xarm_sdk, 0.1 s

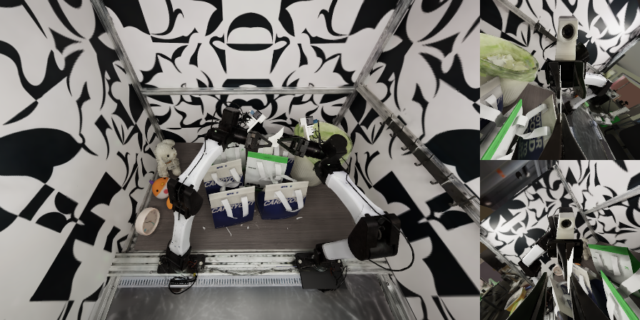R 349 -109 430, 25 96 12, 80 -14 -58, 31. L 356 -66 405, -27 -96 -10, -80 16 58, 0. Camera -118 61 893, 63 -2 -78, -1 -100 1
right.set_servo_cartesian([348.6, -108.8, 430.5, -78.7, -53.9, -23.8])
right.set_gripper_position(282)
left.set_servo_cartesian([356.1, -66.4, 405.2, 100.1, -53.8, -24.1])
left.set_gripper_position(2)

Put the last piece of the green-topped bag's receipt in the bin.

right.set_servo_cartesian([365.8, -103.7, 428.4, -79.0, -53.5, -25.9])
right.set_gripper_position(248)
left.set_gripper_position(0)
